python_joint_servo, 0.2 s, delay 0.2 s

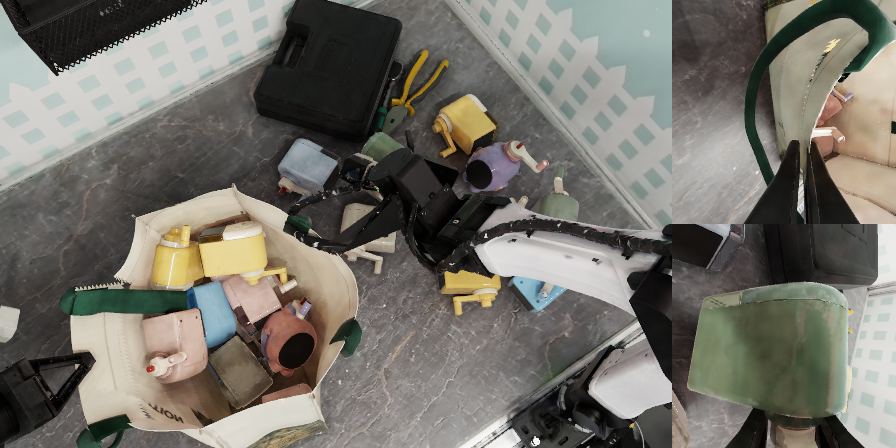R joints 15 97 49 -4 32 -34, 400 -285 79, 64 -37 -68, 36 -63 69, 32. L joints 5 100 81 -59 52 8, 367 210 188, 21 -76 -62, -22 -65 73, 3. Camera 160 1 820, 29 -18 -94, -53 -85 0
right.servo_j([0.269, 1.685, 0.853, -0.076, 0.557, -0.592])
right.gripper.move(0.032)
left.servo_j([0.087, 1.752, 1.413, -1.024, 0.910, 0.137])
left.gripper.move(0.003)

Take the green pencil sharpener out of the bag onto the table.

right.servo_j([0.276, 1.730, 0.823, 0.012, 0.622, -0.574])
right.gripper.move(0.050)
left.gripper.move(0.000)
